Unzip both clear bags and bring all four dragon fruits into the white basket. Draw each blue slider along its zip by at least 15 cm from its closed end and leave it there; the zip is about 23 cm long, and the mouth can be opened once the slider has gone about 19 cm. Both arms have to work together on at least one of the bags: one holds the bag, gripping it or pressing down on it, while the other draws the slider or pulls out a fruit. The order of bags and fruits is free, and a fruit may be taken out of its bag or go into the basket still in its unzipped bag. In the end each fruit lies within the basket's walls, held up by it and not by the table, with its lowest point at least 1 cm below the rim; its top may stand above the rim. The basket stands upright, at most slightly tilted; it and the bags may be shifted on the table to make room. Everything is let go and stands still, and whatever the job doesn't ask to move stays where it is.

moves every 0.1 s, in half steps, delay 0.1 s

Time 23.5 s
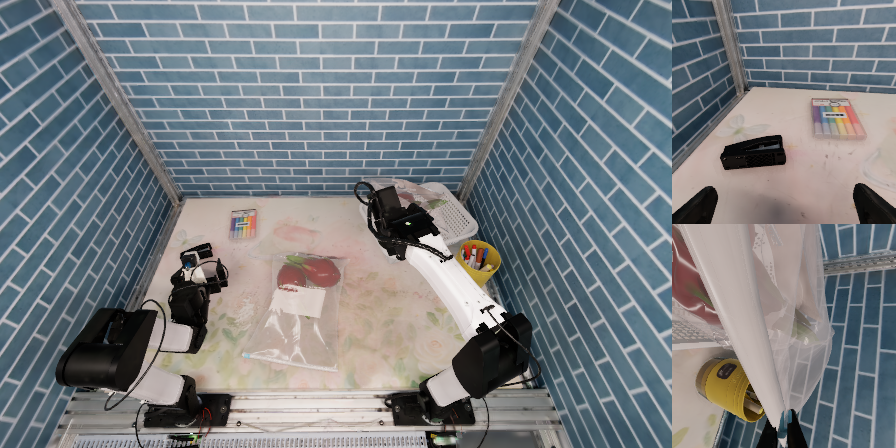C551 R559655377562547563541412525007 L399694369479517596598505520094

R504540500517498507493
R504544502515498506493
R502546505515498506493
R500546506513498505493
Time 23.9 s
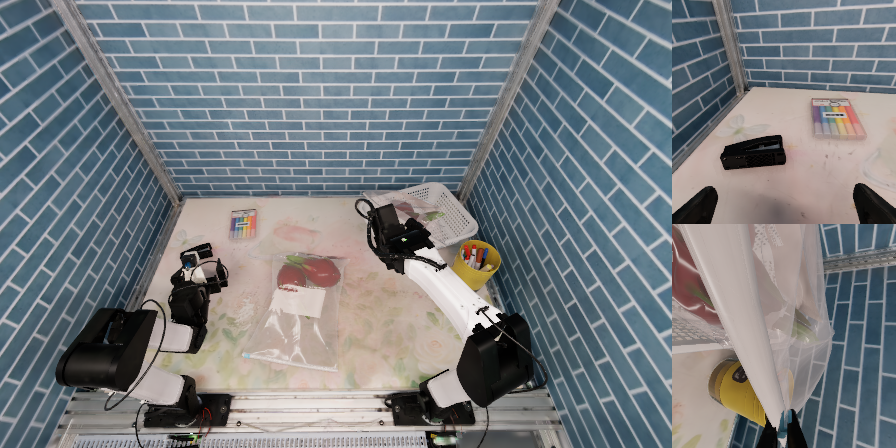C551 R560666375562546563542412522007 L399694369479517596598505520094

R500524506511496505493
R499512508511496505493
R499510508511496505493
R498516504509496504493
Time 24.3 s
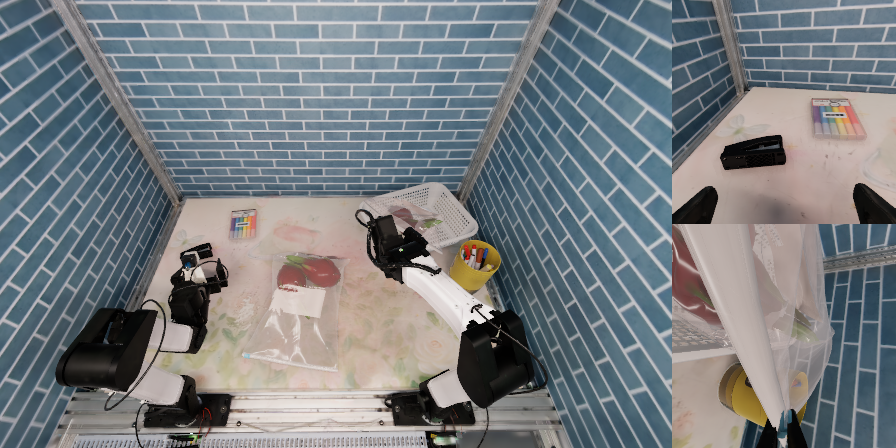C551 R561672376562545564543412520007 L399694369479517596598505520094

R499518502506496502493
R499512502505496504493
R499508502505496504493
R499512502
